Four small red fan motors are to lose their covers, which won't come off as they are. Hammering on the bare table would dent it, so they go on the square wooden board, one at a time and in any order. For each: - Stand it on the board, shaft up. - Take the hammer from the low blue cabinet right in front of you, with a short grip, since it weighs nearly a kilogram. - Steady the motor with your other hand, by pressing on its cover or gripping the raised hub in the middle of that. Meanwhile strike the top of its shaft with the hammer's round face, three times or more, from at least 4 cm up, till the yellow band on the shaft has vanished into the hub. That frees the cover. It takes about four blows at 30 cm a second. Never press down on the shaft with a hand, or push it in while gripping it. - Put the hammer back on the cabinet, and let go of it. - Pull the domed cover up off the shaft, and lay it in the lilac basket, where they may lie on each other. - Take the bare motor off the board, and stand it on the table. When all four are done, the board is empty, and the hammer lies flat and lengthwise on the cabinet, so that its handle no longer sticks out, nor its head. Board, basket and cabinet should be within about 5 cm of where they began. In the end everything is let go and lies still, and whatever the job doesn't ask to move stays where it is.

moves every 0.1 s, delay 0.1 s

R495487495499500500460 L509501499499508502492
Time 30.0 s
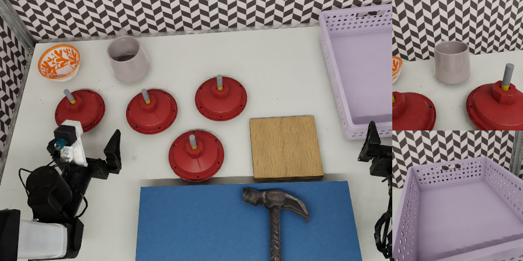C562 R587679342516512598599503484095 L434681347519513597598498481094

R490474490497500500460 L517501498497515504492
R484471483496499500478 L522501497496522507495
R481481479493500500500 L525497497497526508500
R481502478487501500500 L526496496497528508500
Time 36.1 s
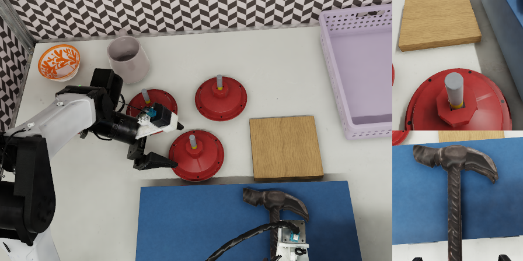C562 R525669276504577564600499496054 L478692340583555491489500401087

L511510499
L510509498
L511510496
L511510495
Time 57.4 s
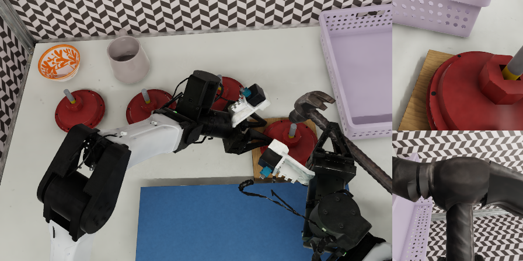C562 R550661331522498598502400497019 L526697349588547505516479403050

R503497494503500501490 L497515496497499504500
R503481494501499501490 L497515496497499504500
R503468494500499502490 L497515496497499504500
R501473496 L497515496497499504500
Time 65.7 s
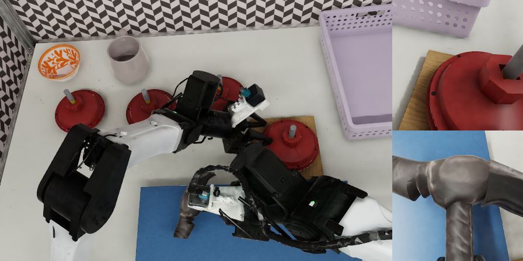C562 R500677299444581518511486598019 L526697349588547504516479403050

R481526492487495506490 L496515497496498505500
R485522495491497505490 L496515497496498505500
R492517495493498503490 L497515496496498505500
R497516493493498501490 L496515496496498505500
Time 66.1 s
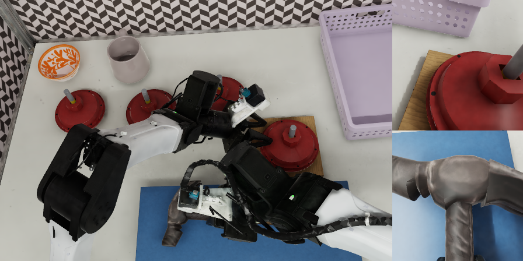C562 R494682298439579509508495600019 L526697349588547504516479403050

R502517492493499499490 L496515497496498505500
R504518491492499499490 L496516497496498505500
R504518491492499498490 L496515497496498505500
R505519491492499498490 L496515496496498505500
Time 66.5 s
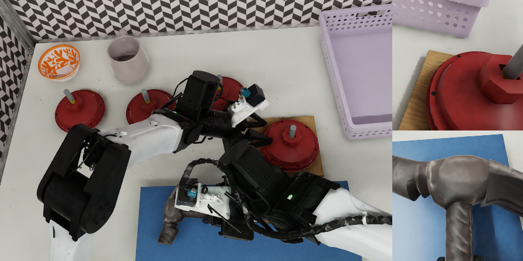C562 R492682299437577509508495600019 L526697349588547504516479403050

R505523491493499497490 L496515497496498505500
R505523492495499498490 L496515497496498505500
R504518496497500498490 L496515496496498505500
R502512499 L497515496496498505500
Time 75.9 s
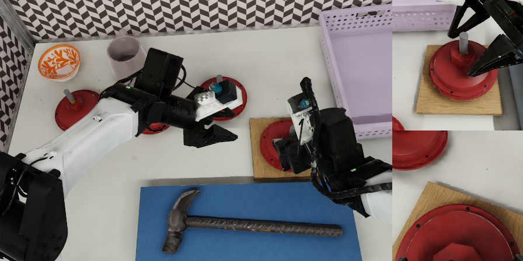C562 R537691345469566569591500541076 L507676343581558504505499400050

R496501506
R496501506
R496501506
R497501504
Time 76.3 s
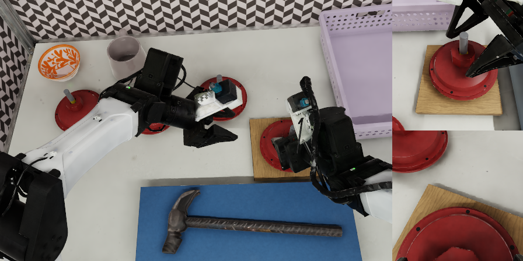C562 R536691346469566569591500541076 L507676343581558504505499400050

R498501502
hold
hold
hold
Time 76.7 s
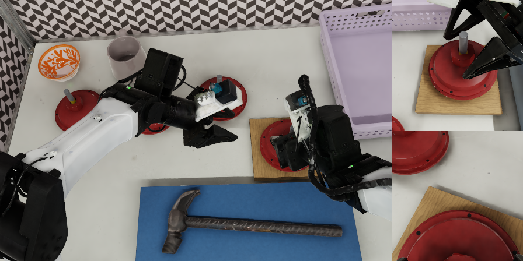C562 R536692346469566568591500541076 L507676343581558504505499400050

hold
hold
R500500500500500500460 L500500500500500500540
R500500500500501500460 L500500500500500500540
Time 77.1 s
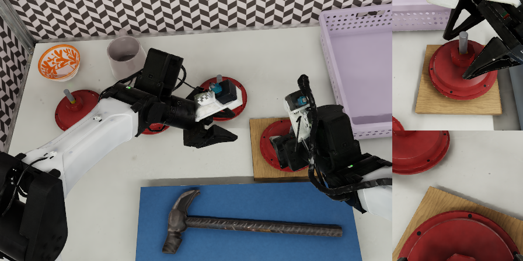C562 R536692346468566568591500542066 L507676343581558504505499400060

R500500500500501500460 L500500500500500500521
R500500500500501500462
R500500500500501500463
R500500500500501500463
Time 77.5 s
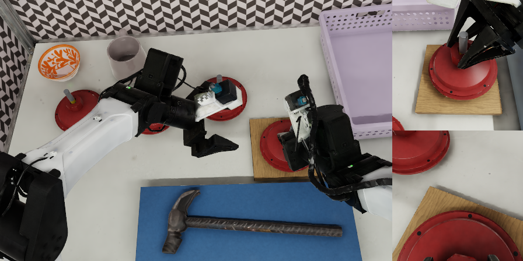C562 R536692346468566568591500542038 L507676343581558504505499400090

R500485501
R499470502502500501490
R499460503
R499447502504500502490
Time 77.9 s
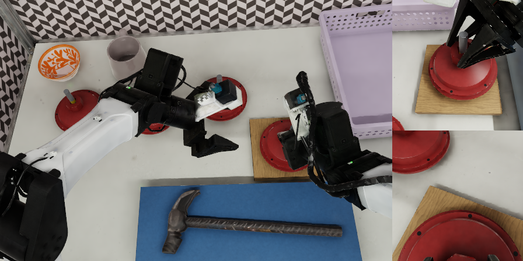C562 R536691346469568567591500542038 L507676343581558504505499400090

R499437502505500502490
R499436502506500502490
R502436503506501502490
R504437504505501502490
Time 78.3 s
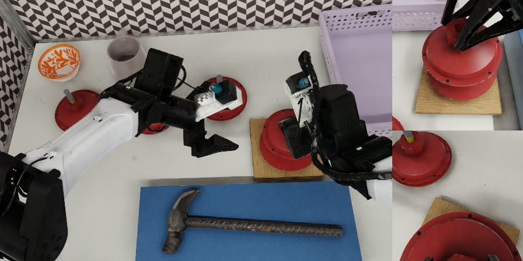C562 R535678347469568566591500542038 L507676343581558504505499400090

R505446504505501502490
R514455510505502502490
R523472510502503501490
R528485514500504500490
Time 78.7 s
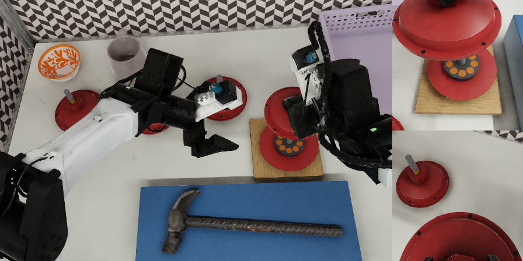C562 R537664351470564570592500540038 L507676343581558504505499400090

R527490517501503500490
R524495519500502500490
R523499520500501500490
R523498521501502500490
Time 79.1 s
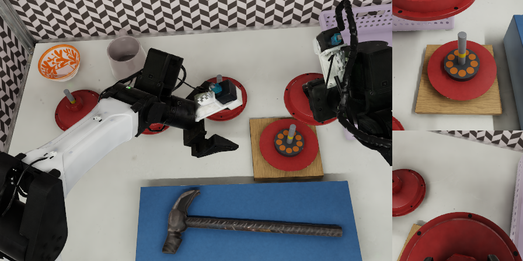C562 R547663358475565572594500533038 L507676343581558504505499400090

R523496521502502500490
R522495522502502500490
R522494523502502500490
R523494524502503500490
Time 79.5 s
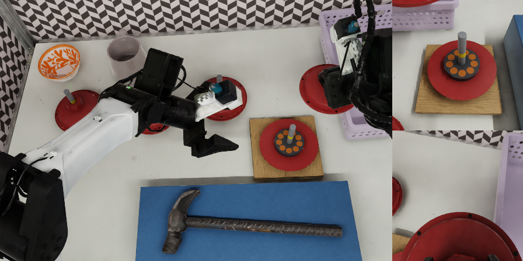C562 R556664365479566572596500528038 L507676343581558504505499400090

R523495523502503501490
R524496522502503501490
R524496522502503500490
R524496523502503500490
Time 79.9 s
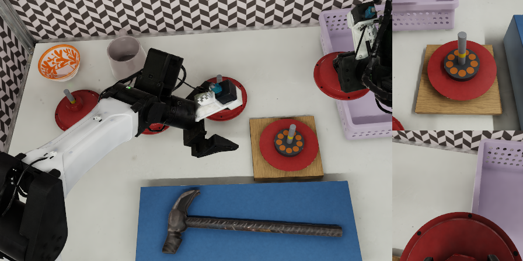C562 R564665373483566573598500522038 L507676343581558504505499400090

R523495523502503500490
R523496522502504500490
R524497522501504500490
R525497522501504500490
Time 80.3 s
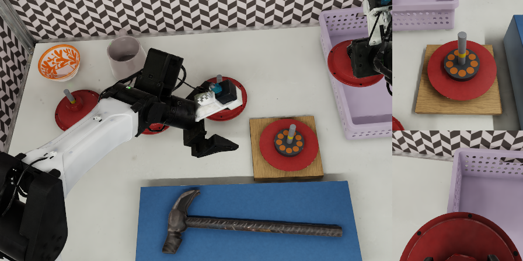C562 R573666381488565575599500516038 L507676343581558504505499400090

R526497522501504500490
R526498521501504500490
R526498521501504501490
R525499521500504501490
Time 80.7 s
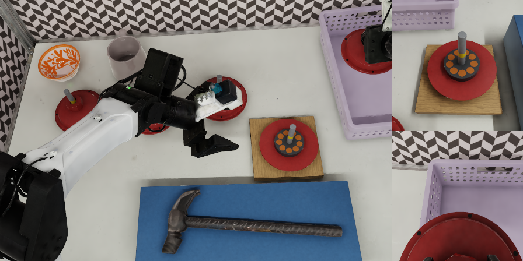C562 R581667389493565576599499510038 L507676343581558504505499400090

R525499521500504501490
R525499521500504501490
R525500520500505501490
R525502520500505501490
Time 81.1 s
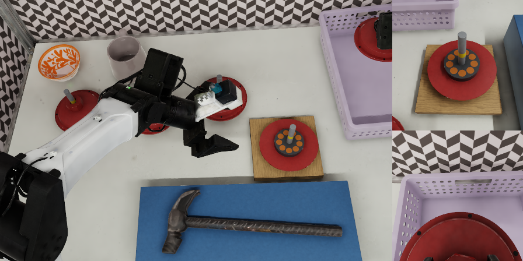C562 R590667398497564577600499505038 L507676343581558504505499400090

R526503520500505501490
R526506520499505501490
R527508519499505501490
R525513516499505501490
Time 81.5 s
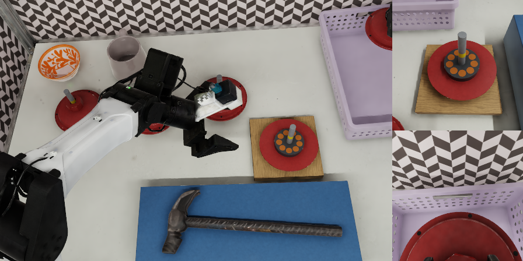C562 R598669406500564577600499500038 L507676343581558504505499400090

R523519514499505501490
R516525509499504501490 L509506500
R511529506499504501490 L517513501
R506530504501503501490 L524519502
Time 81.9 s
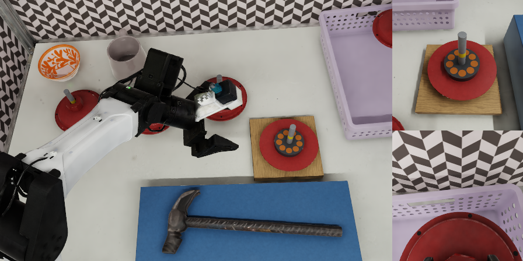C562 R604676410503565576600500497038 L508676343581558504505499400090

R504532504502502500490 L529525503
R504535503 L529528505
R504534504503502500490 L528526508
R503529505503502500490 L528524509
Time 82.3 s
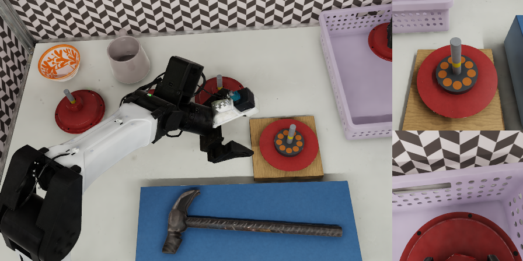C562 R604688410503567574600500496038 L516683341581559502504498400090

R503525505504502500490 L529521510
R503519505504502500490 L531519510
R502515504503502500490 L532516512502498499500
R502508503503501500490 L524508513503498498500
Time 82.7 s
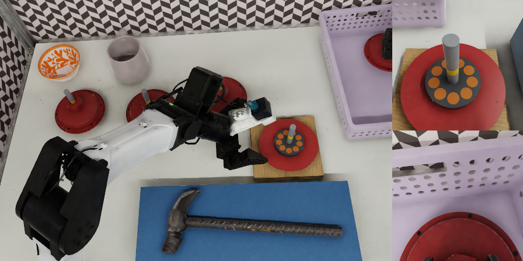C562 R605696410503566575600500496038 L523691341580560501504496400090

R502507502 L522507513503498498500
R502507501 L520507511503497498500
R502507501 L522508511503498498500
R502507500 L518507508502498498500
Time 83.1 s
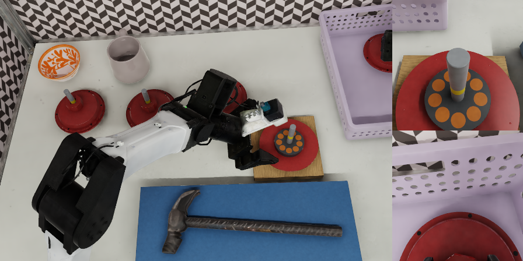C562 R605697411504565576600500496038 L529695342580560502504497400090

R501508499 L516505509502499498500
R501509498499502501490 L514504510503498498500
R501509497 L515504510503498498500
R501509497 L515505508502499498500
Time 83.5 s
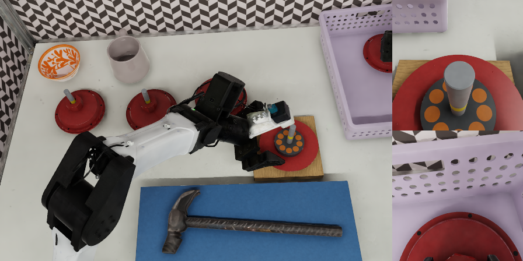C562 R605698411504565576600500496038 L532697342580560502505497400090

R501510497 L516505508
R501509497499501501490 L515505509502499498500
R501508498 L514504508502499498500
R501507498 L511503508502499498500
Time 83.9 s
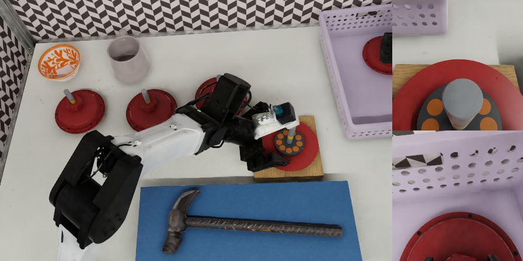C562 R605699410503565576600500496038 L534698343580560502504497400090

R501507498 L509501508502499498500
R501507498 L508500508503498498500
R501507498 L507500508503499498500
R501506498 L507500507502499499500
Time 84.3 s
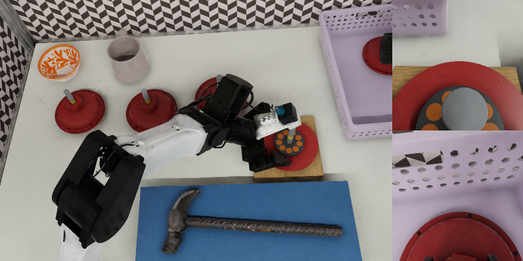C562 R605700410503566575600500495038 L535699343580560502505497400090

R501503500 L506501506
L506501505
L504501503
L502500502
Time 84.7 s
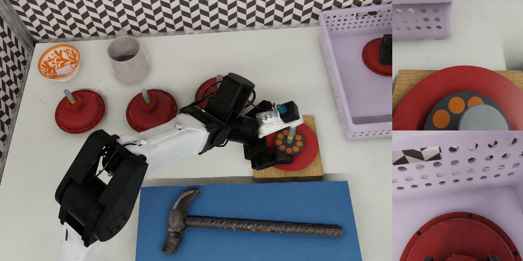C562 R605701410504565576600500495038 L536699344580559503505498400090

hold
hold
hold
hold
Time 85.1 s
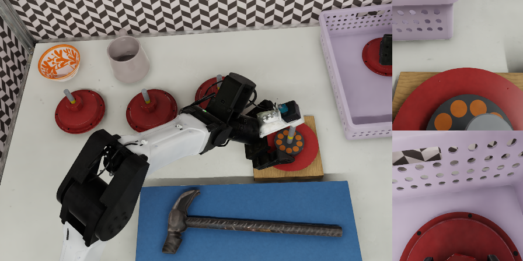C562 R605701410504565576600501495038 L537699345581559504505499400090

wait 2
R500501499499500500517 L500500500500500500460
R500502499499500500517 L500500500500500500460
R500501499499500500516 L499500500500500500460
L499500501500499500460
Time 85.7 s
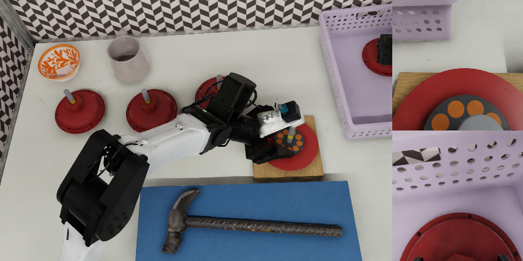C562 R605701410504565576600500495053 L537699344581559503505499400064

L500500500500500500460
L500500500500500500460
R499480495 L505481504504501495490
R499459490 L511461507508502490490
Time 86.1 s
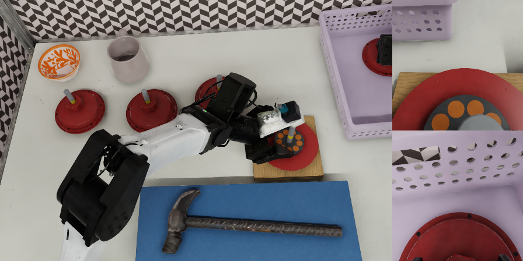C562 R605701410504565575600501495054 L537699344581559503505499400064

R495446484500497500500 L513448508510503488490
R492428480503493499500 L515436508512503486490
R493430486505494499500 L514436509511503486490
R488440483505491499500 L514430515511500486490
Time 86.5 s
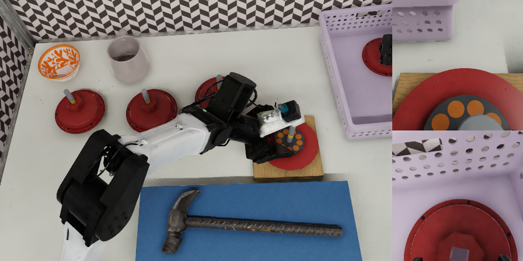C562 R605695406503569573600501495054 L537699345581559504505499400064

R483458478503490499500 L513424521511496486490
R484475479500491500500 L513427518511497486490
R481473477501489500500 L512429525511494487490
R479467476504488499500 L512429531511491487490
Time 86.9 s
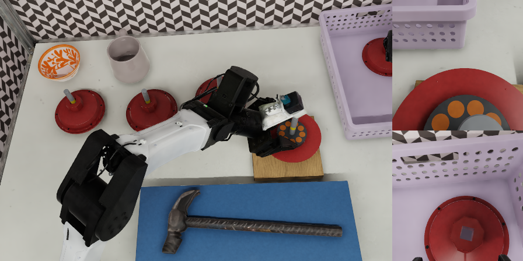C562 R602687400498568573600502501054 L538695348581558508510499401064

R482467480504489499500 L512431528512493487490
R480463481506488499500 L511434533512490486490
R478464480507487499500 L509440537511487487490
R474470471506485500500 L509441544511483486490
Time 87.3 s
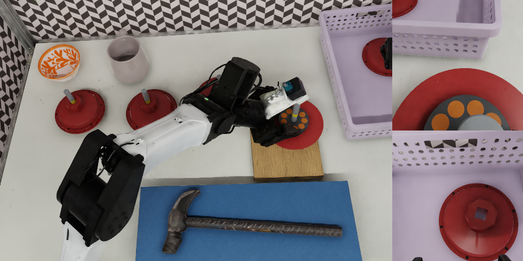C562 R598685394492569572600502508054 L539690354580558517520500402064

R472469471507484500500 L511440551512480486490
R472466473508483499500 L511442554512479485490
R471466473509482499500 L510444554512478486490
R470468472509481499500 L509444554512477486490
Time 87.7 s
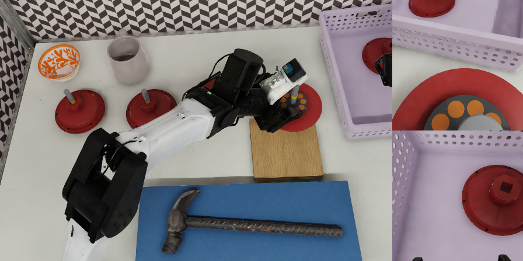C562 R593684383483570570598504519054 L540688364575557532539501408064

R469470471508481500500 L508442554513476485490
R476472481507485500500 L508441542513483486490
R476473480507484500500 L508442541513483486490
R474476476506483500500 L509442544513483486490
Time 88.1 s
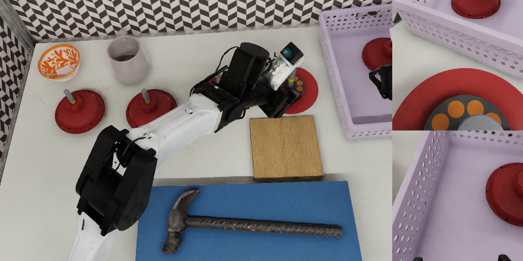C562 R587681376474568569595504532054 L539689375567557547557501418064

R470478468505481500500 L510447547513481486490
R469477465505480501500 L507454547513480487490
R468477464505480501500 L505462537511483488490
R467479463505479501500 L504467530511486488490
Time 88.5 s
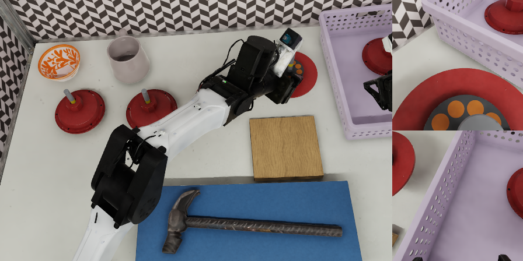C562 R582679368465566566590504544054 L540690386559555560571501429064

R467481462504479501500 L505465522511490489490
R468482462504479501500 L508459518513494488490
R468482461504479502500 L511449517515497487490
R467483460503479502500 L513443516516498487490
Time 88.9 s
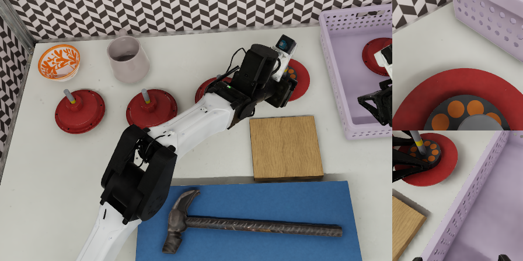C562 R576677359455565561582503557054 L538700388552559562577500436064

R466483459503479502500 L511453513514499489490
R465484458503478502500 L508466509510499492490
R464485457503478502500 L506480506507500494490
R465485457503478503500 L504491503504500497490
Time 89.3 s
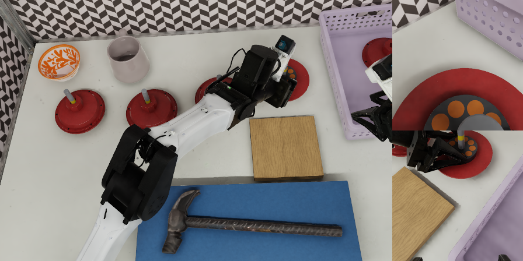C562 R570675349446564554572503569054 L537701388551559563578500437064

R465486456502479503500 L502499501502500499490
R466486456502479503500 L501503500501500500490
R466486455502479503500 L501502500
R466486455502479503500 L501502500
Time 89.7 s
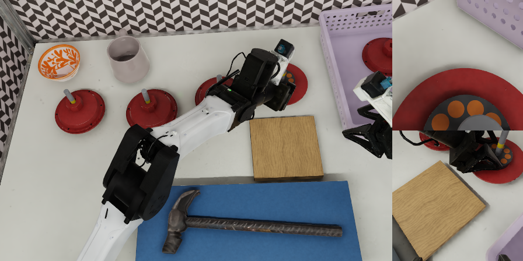C562 R563673340437564545560502580054 L537703388550560562578500437064

R467487454501480504500 L501502500
R467487453501480504500 L501502500
R468488453501481504500 L501502500
R468487453501481504500
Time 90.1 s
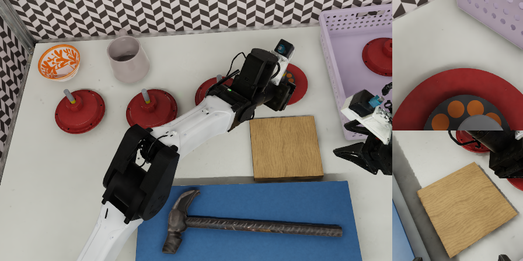C562 R556672330431563535546502589054 L537703388550560562578500437064

R469487453501482504500 L501502500
R470487453501483504500
R471488453500483504500
R471488453500484505500
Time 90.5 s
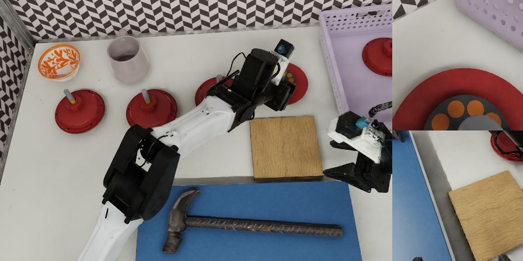C562 R548671320426563525533500594054 L537703388551559562578500437064

R472488454499485505500
R472489453499485505500
R480489464499489504500
R482490466499490504500
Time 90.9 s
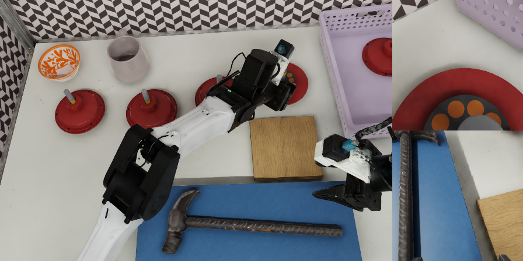C562 R542669310424562516521500598054 L537703388551559563578500437064

R483491468499491504500
R482492466499491504500
R486491472499493504500
R489491475498494504500
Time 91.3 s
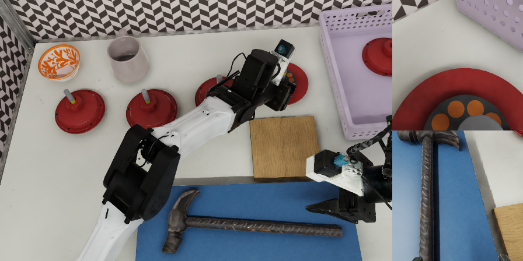C562 R538668304422562511514499599054 L537703388551559563578500437064

R490492477497495504500
R489493475497495504500
R489493475497496504500
R490493476497496504500 L499502499
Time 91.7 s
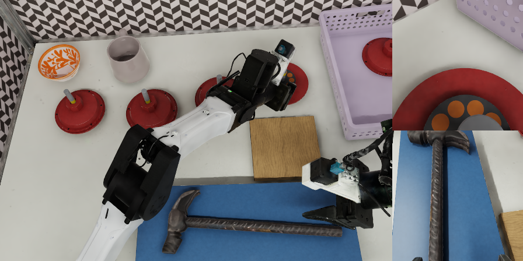C562 R536668301422562509511499599054 L537703388551559563578500437064

R491492479498497503500 L499502499
R491493480498497503500
R493493482498497503500 L499502499
R495494485498497503500 L499502499
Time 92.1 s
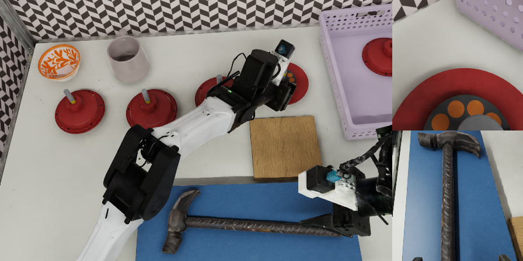C562 R534667298421561507509500600054 L537703388551559563578500437064

R496495488498498502500 L499502499
R496495488498498502500
R497495488499498502500
R497495488499498502500 L499502499
